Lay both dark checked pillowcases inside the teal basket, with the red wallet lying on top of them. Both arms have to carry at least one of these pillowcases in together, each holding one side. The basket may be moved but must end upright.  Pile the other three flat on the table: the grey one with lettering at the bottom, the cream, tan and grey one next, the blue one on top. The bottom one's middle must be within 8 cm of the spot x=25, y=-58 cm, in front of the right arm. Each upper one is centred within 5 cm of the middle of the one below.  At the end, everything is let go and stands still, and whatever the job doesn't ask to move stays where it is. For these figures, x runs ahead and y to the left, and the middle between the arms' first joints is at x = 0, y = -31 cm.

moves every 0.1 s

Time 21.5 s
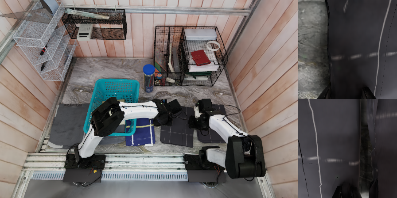C558 R566727345485595526597519487009 L527726346518596520598484488035

R501507489495500499492 L498513499499501500465
R501507489495500499492 L497513499499501501465
R500507489495500499492 L501512498498502500482
R500507489495499500492 L505512498498501498492
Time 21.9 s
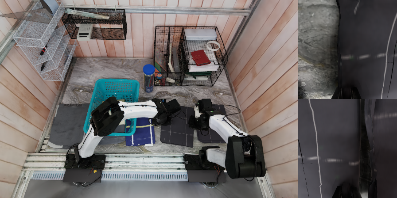C558 R566727345486595526597518487009 L525726347516597520598487488009

R499507489495499500492 L505512498498501498492
R499507489495499500492 L505512497498501498492
R500507489495499500492 L505511498
R500507489495499500492 L505511498
R500507489495499500492 L505511498
R500507489495499499492 L505511498
R500507489495499499492 L505511498
R500507489495499499492 L505511498
R500507489495499500492 L505511498
R499507489495499500492 L505511498
R498501491496499500492 L506507498
R498495492498500500492 L507502498499500497492
R494482496499500501492 L512484499499500495492
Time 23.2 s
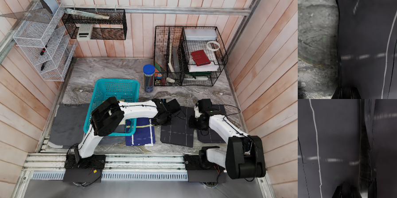C558 R566727345486595527598518487009 L525726347516597520598487487009

R492469499501501502492 L516466501500501493492
R484459500500500504492 L514450502501501491492
R478455500499500505492 L512438503502501489492
R470457498496500506492 L498434502501500489492
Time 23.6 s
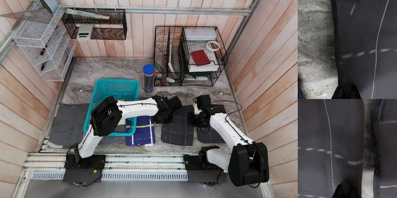C558 R563718345486595527598518488009 L527721347517597519598486487009

R466460496494501505492 L485430501501500490492
R461456498495501505492 L470428501500500492492
R458452501496502504492 L459431504501499494492
R457449503496502502492 L450436507501498497492
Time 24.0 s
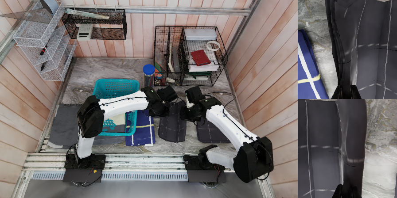C558 R548703348480595525597523491009 L521700348526595519596476488009

R457449503496503501492 L445440507
R458450503496503500492 L444441507502499499492
R459451502496503499492 L445439507502500498492
R456456502496502499492 L441445506502500498492
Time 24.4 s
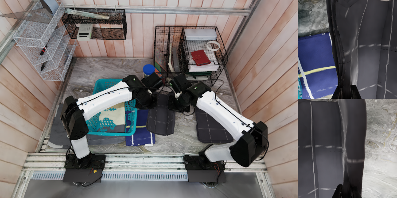C558 R531688352478594524597525493009 L504686352525595519597477492009

R454462503497502499492 L438452505502500499492
R450473504497501498492 L433464504503500499492
R446480505497501498492 L431473504503500499492
R442486506497500499492 L429483504503500500492
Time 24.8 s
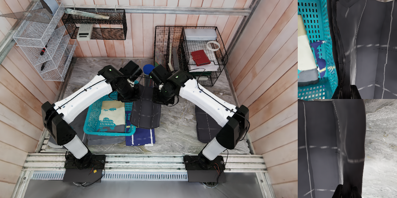C558 R512680357478595523597524494009 L484677356524595519597476496009

R441489507 L431487506
R440491507498500501492 L433491507503502500492
R439492508499499502492 L435494507503502499492
R442498507 L439500506503503499492
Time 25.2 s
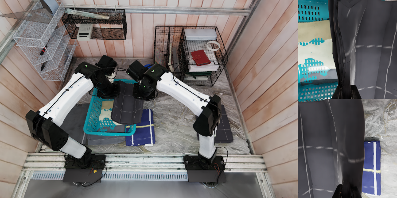C558 R490680363477595522597525496009 L460677361521596519598478502009

R445502506499499501492 L443504506504504499492
R455515504 L455515504504505498492
R463525503498499499492 L464523504505506498492
R475535502499500498492 L476534504505506497492
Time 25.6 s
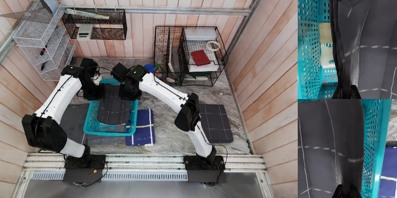C558 R475688365478596519597523497009 L443687362519597516598480504009

R476538505500500499492 L483538508506505497492
R480537505 L491540509507505497492
R483538506503500503492 L496539510508504497492
R489537506504501503492 L500534510508504497492
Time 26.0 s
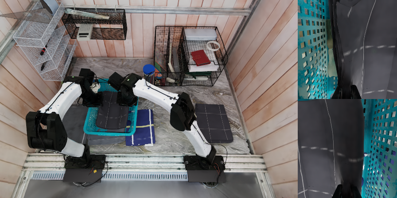C558 R472704364482597516598519497009 L438703362519597514598480502009

R491531507504501503492 L500530511508503498492
R490515509505501504492 L500518512508502498492
R490505509505500504492 L500509512508502499492
R491499508505500504492 L501500511507501499492
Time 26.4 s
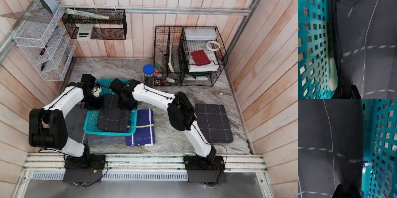C558 R472712365482597518598519497009 L437711363520597516598480501009

R493498505503500503492 L502498508505502499492
R495497503502500502492 L501497505504501499492
R495495502 L501497504504501499492
R495495502 L501496504504501499492
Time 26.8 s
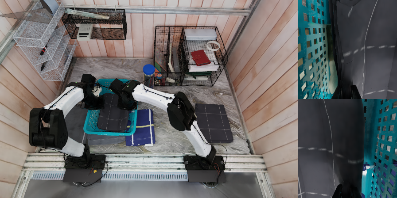C558 R472712365482596519598519497009 L437711363520597517598480501009

R495495502 L501496503504501499492
R495495502 L501496503504501499492
R496495502 L501496503503501499492
R496495501 L501495502503500499492
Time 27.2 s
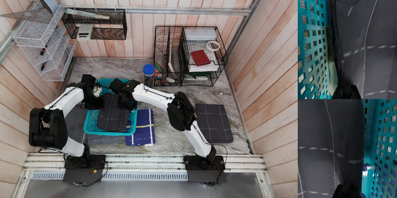C558 R471712366481596520598520497009 L437712364520596518598480499009

R497497501 L501495502
R498498500 L501496501
L501498501
hold
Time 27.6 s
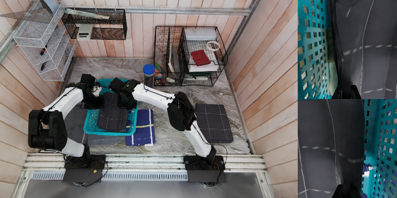C558 R471711366480596520598521497009 L437710364520596520598479499009

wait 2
R500500499500499500514 L501500500500500499514
R500499499500499500512 L500500500500500499512
R500492499500499500511 L500488502501500500511
R501484500 L501477501501500500500
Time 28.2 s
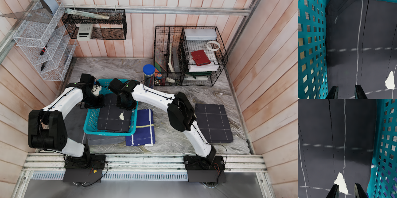C558 R470710366480596520598521498020 L437709366521595522598479499020

R503465502 L502457499
R506451501 L503443498
R522444498500500500505 L514449491497501499506
R539446494500500499505 L525465482493500499506
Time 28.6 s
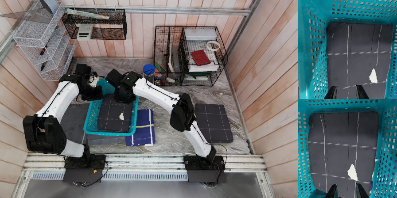C558 R468695367475594524596526499022 L438694370522593529597478497023

R564465490499501497505 L543487476490500497505
R577469491 L554498476489499497500
R584479496502501500500 L558500481492498496500
R576486501503501501500 L559499487494496496500
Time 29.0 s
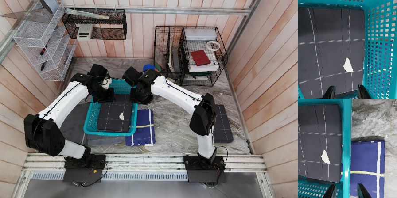C558 R493688361481596520598520497027 L458691362529594521596472493027

R570493501504499502505 L559499493496494497505
R567497500503498501505 L560499498497493497505
R569497499503498501505 L561499500499493497505
R569494499504498501500 L560499501500493497500
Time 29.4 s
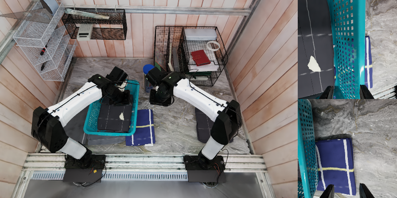C558 R513688359482596520598519495032 L476690358533593518594467493032

R570496497504498501500 L561500501500493497500
R570499495503497500500 L561501502500493497500
R569506495503496499500 L562507502500494496500
R568512494502496498500 L562512502500494497500
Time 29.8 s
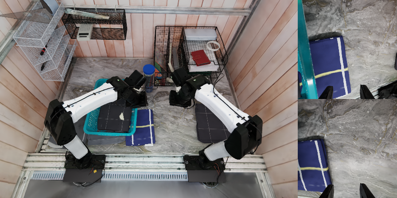C558 R539688358484596523598518493033 L500691355539591517592462495033

R568519492501495498500 L563518502501494497500
R566521493501494498500 L565520503501495497500
R565522494502494499500 L565521503502495496500
R564522494502493499500 L566521503502495496500
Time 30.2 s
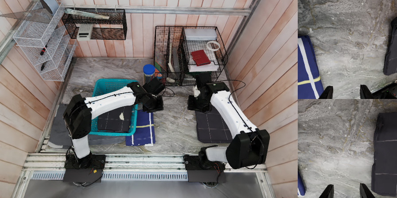C558 R563696355487597521598515490033 L520698353542589516591458496033

R563524494501492499500 L566521503502495495500
R563526495501491500500 L567522502502496495500
R562525495502491500500 L566523502502496496500
R562525494502491500500 L566524501502496496500
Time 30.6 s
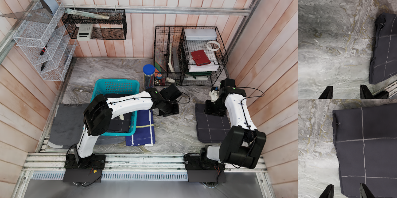C558 R586703352488598519598514488033 L542704352548586517588452496033

R561524494503490500500 L566525500502496496500
R562523495503490500500 L565526499502496497500
R560523495503491499500 L562527498502497497500
R558519497504491499500 L558527498501497498500
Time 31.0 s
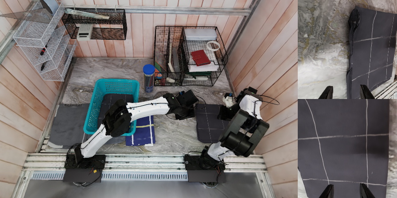C558 R606712348487598516598515489033 L564710350555582518584445496033

R547510501506492498500 L542526497501497500500
R536505503506493498500 L528524498500497503500
R518501503505494499500 L509522498500497506500
R506499502504496500500 L499518499500497506500
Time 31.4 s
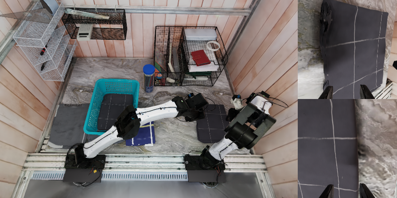C558 R617715348489598518599512494033 L576712350558579518581441496033

R501498501503497501500 L493518498500497507500
R500498500503499501500 L493518498500498507500
R500498500502500502500 L494518498500498506500
L494517498500498506500
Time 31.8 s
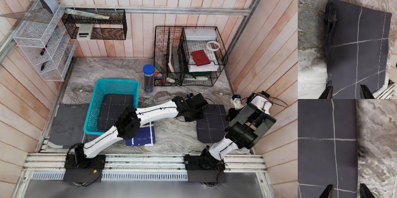C558 R618715349489598519599512497033 L575713350556580519582443498033

L496515498500498505500
L497514497500499504500
L499509498
hold
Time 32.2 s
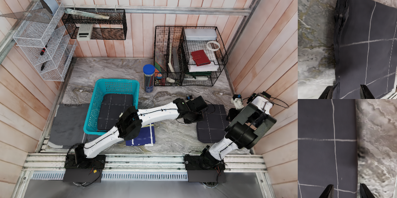C558 R618715349488597520599513497033 L574717349552583519585447499033

L501497501
L501497501
L501497501
L501497501
L501497501
L501497501
L501497501
L501497501
L501498501
L501498501
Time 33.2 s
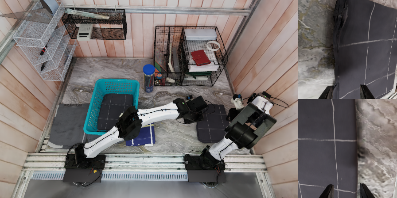C558 R618714349488597520599513497033 L574717349553583520584446499033

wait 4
R500506499 L502503498
R500513498 L504506496500502500500
R499524496500501500500 L506509495500502500495
R497534495 L508512494500503500495
R497536496 L506512494500503500500
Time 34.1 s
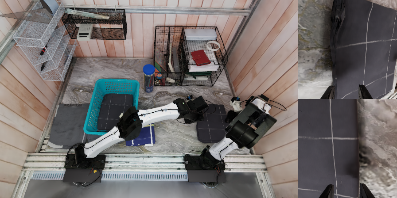C558 R617719348487597520599514496033 L575717350553582520584446498029

R500531500 L504510493500503501500
R502523502 L503506494
R502519502 L503506495
R501515501 L502506495
